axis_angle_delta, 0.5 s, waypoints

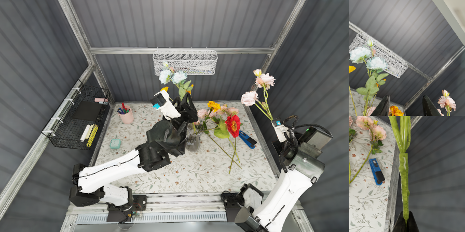R 193 -429 343, 74 -36 -57, 5 -81 58, 4. L 238 20 550, 97 -17 17, -24 -74 63, 38. Camera -123 56 894, 63 -1 -78, -2 -100 0

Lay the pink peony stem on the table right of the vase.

right position: -1.2 2.2 -16.6; rotation: 0.36 0.77 0.52 38.8; gripper: 0.0
left position: -3.0 12.4 -6.0; rotation: 0.83 0.55 -0.05 27.7; gripper: 3.9
